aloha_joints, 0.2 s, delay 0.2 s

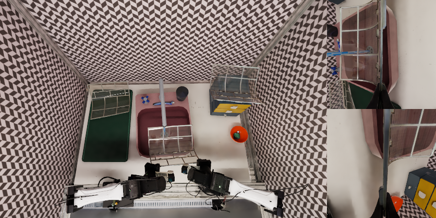R joints 71 54 50 -71 31 -24, 138 -170 172, 55 5 -83, 83 1 55, 1. L joints -83 64 59 -56 -29 21, 118 61 204, 53 -35 -78, -83 -1 -56, 0. Camera 89 27 1150, 35 0 -94, -1 -100 0
[-1.445, 1.111, 1.025, -0.985, -0.508, 0.371, 0.00, 1.244, 0.938, 0.876, -1.236, 0.542, -0.427, 0.01]

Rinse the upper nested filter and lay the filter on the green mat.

[-1.440, 1.037, 0.970, -1.011, -0.503, 0.360, 0.00, 1.272, 1.000, 0.909, -1.194, 0.547, -0.433, 0.00]
